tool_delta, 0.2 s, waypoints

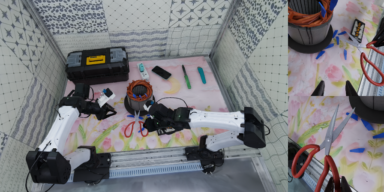R -6 780 323, -61 77 19, 75 49 44, 9. L -175 736 385, 70 68 21, 51 -28 -81, 29. Camera 930, -2 84 54, 100 2 0

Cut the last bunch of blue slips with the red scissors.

R538484502502520510491 L489533511504502471499
